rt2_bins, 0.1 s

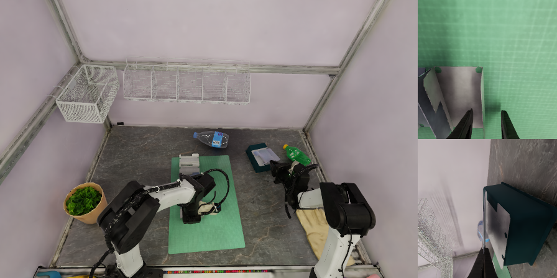R 499 -216 86, 90 36 -26, -24 -9 -97, 1. L 225 135 26, -1 1 -100, -98 -19 1, 30. Camera -95 85 881, 66 1 -75, 7 -100 6

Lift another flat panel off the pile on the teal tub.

0 126 130 134 125 125 131 255 129 128 138 128 128 128 172
